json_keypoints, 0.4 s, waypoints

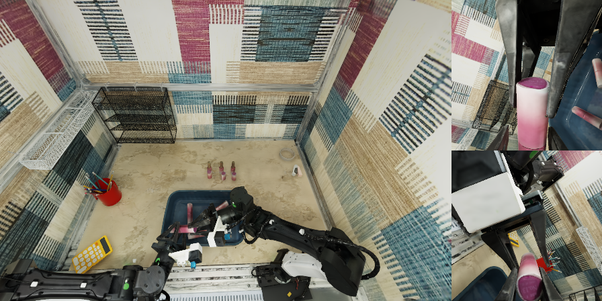R 130 14 251, -20 98 -8, 58 19 79, 24. L 141 61 236, 91 -40 -9, -23 -31 -92, 42. Camera -116 -48 911, 65 -10 -75, -14 -99 2
{"right": {"points": [154.0, -103.6, 260.6, 117.3, 9.5, 233.4, 142.7, 17.6, 267.9]}, "left": {"points": [31.8, 108.8, 247.3, 134.3, 51.6, 207.7, 148.5, 70.9, 264.5]}}

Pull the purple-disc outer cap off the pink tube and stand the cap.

{"right": {"points": [154.0, -103.6, 260.6, 124.2, 11.7, 242.7, 135.8, 15.4, 258.6]}, "left": {"points": [26.1, 97.2, 249.2, 133.8, 57.2, 202.8, 147.8, 76.6, 259.8]}}
